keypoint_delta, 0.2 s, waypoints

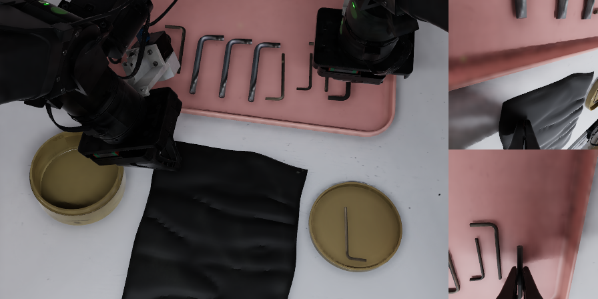R 164 674 430, 3 99 17, 99 -1 -12, 4. L -40 683 320, 51 85 -10, 84 -52 -15, 0. Camera 701, 2 90 44, 100 -3 0

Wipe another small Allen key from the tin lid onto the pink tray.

R499503502503500502494500503 L499502499492505498492503498
